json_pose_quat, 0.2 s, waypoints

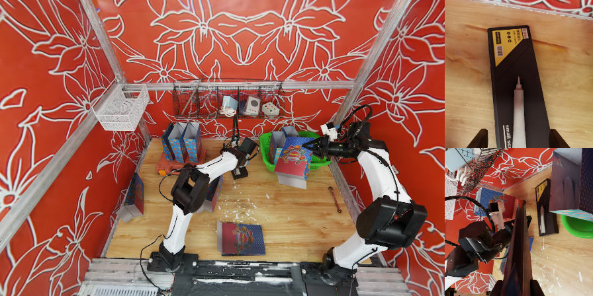R 398 -228 301, 44 80 -41, 13 -51 -85, 24. L 472 56 117, 66 7 -75, 17 -98 5, 50. Camera -151 72 881, 67 6 -74, 7 -100 -2
{"right": {"position": [0.398, -0.228, 0.301], "rotation": [0.492, -0.837, 0.057, -0.231], "gripper": 0.024}, "left": {"position": [0.472, 0.056, 0.117], "rotation": [0.005, -0.930, -0.090, -0.355], "gripper": 0.050}}

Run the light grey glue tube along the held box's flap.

{"right": {"position": [0.426, -0.230, 0.306], "rotation": [0.565, -0.762, 0.071, -0.309], "gripper": 0.020}, "left": {"position": [0.470, 0.048, 0.100], "rotation": [0.024, -0.936, -0.088, -0.339]}}
